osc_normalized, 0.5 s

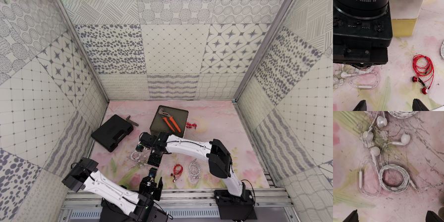R 187 126 95, 6 20 -98, 97 -25 0, 72. L 69 112 142, 79 -25 -56, -29 -96 1, 50. Camera -101 57 878, 64 0 -77, -1 -100 0

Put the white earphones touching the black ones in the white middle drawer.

[0.036, 0.083, -0.094, -0.101, 0.027, 0.054, -0.64, 0.000, 0.001, -0.001, 0.010, -0.003, -0.007, -0.07]
